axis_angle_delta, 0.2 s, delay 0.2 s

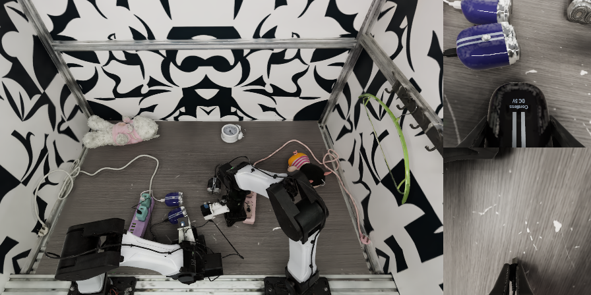R 215 -98 22, -28 18 -94, 94 22 -24, 9. L 155 41 16, 72 9 -69, 18 -98 6, 57. Camera -132 -67 891, 63 0 -78, 0 -100 0

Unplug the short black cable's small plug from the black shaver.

right position: -0.3 0.0 0.1; rotation: 0.23 0.97 0.06 0.9; gripper: 0.0
left position: -0.1 1.0 -0.2; rotation: 1.00 0.09 0.00 3.1; gripper: 1.6
